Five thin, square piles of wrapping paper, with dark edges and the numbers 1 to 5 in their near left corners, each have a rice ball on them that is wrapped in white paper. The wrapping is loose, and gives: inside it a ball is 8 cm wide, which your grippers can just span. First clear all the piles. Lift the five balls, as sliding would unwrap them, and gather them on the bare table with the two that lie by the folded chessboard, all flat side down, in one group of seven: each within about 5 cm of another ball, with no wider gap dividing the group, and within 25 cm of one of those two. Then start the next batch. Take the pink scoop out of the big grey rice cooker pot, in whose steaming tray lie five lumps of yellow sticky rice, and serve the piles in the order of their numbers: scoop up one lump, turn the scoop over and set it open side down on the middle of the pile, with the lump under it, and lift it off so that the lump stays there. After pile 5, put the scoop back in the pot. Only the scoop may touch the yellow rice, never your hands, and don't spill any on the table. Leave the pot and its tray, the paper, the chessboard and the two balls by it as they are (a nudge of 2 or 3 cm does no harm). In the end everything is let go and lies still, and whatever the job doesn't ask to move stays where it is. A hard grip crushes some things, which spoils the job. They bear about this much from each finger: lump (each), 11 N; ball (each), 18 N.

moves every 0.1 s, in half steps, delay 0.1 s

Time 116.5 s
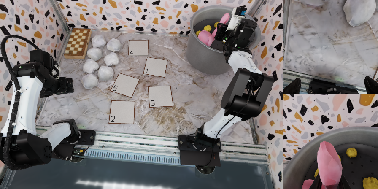C563 R596645420496524597598522498024 L408672342495597522598500520091

R488492505493490529490
R488492505493490531490
R493492507491490533490
R503496508491492533490
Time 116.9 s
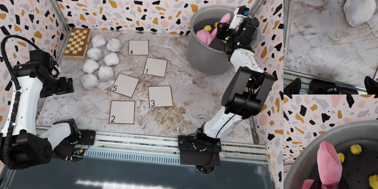C563 R596645421491526596594533499024 L408672342495597522598500520091

R505498508492492535490
R505496508492492535490
R505496508490492539490
R505496506488492541490
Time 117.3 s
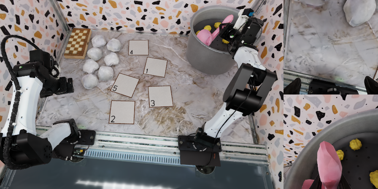C563 R600648422487530595588548497024 L408672342495597522598500520091

R509492505489494545490
R513488507487496550490
R517480506487496552490
R521478506485498554490
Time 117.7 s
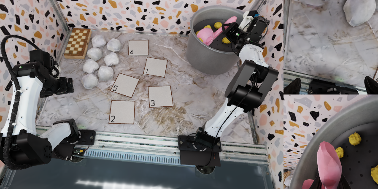C563 R603650423480533592576565493024 L408672342495597522598500520091

R524470504483500554490
R526464501481502554490
R531448505488502543490
R533438507497502530490
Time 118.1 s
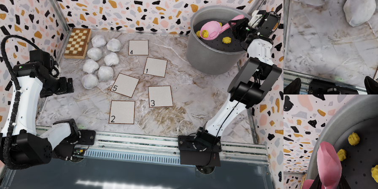C563 R610646425475533591557581486024 L408672342495597522598500520091

R519454504498500520490
R502474502499498512490
R490490499497496508490
R490494501498496504490
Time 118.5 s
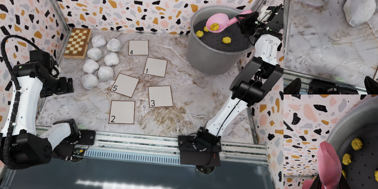C563 R614640426474531591549586485024 L408672342495597522598500520091

R490492501
R492490503
R492488503
R494490503
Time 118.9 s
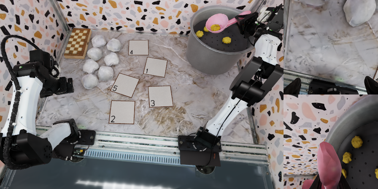C563 R614640426473531591547587484024 L408672342495597522598500520091

R496494500
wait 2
R494488503502508496490
R486480505505514491490
R460470504507518489490
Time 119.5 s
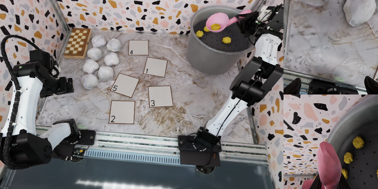C563 R614640426473531591547587484024 L408672342495597522598500520091

R432458501511520485490
R437444494514518484490
R439428490520518482490
R444428488522520482490
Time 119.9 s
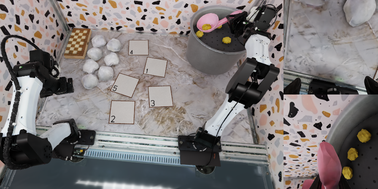C563 R602640427477533592549585482024 L408672342495597522598500520091

R446442485518522484490
R436448484518522484490
R430450483520522482490
R440454480520522482490
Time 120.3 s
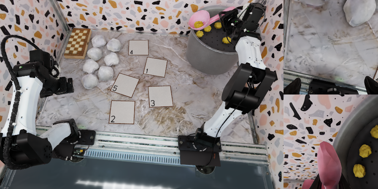C563 R591635426483530594554583483024 L408672342495597522598500520091

R443460478522522480490
R445466475524524479490
R451474475524524479490
R449482473524522479490
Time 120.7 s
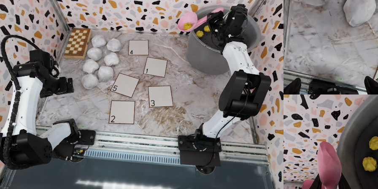C563 R577636423489527596559579484024 L408672342495597522598500520091

R453486471526522477490
R459488468526524477490
R458492466526522475490
R462494466528520475490
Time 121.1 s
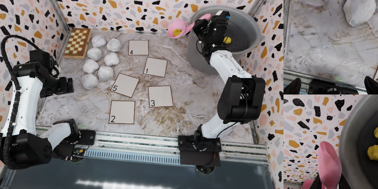C563 R565641420495524597565574485024 L408672342495597522598500520091

R468494465528520477490
R474504466526518475490
R481510468525518473490
R485512469525516473490
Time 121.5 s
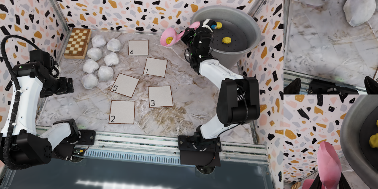C563 R556649415500521598573567486024 L408672342495597522598500520091

R491524473519514472490
R496536478513512472490
R500548484509512473490
R501548486505512475490
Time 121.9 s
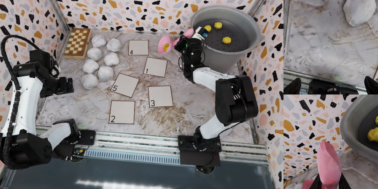C563 R552657412503516599581558488024 L408672342495597522598500520091

R501540486504510479490
R503524488505508485490
R505516489505508489490
R505516489503508492490
